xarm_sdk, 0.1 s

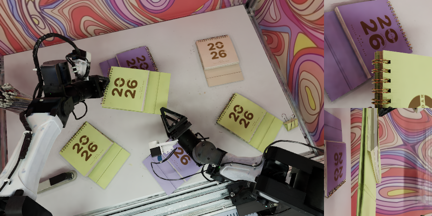R 308 -48 143, 90 43 -3, 3 0 100, 64. L 472 117 144, 46 -57 -67, -34 -82 46, 15. Camera 142 4 790, 28 -7 -96, -25 -97 0
right.set_servo_cartesian([307.6, -48.0, 143.3, 91.7, -1.0, 115.6])
right.set_gripper_position(559)
left.set_servo_cartesian([471.6, 116.8, 143.8, 145.4, -35.0, -0.9])
left.set_gripper_position(128)

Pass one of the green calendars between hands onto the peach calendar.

right.set_servo_cartesian([329.8, -39.3, 132.2, 94.1, -1.8, 115.5])
right.set_gripper_position(524)
left.set_gripper_position(0)
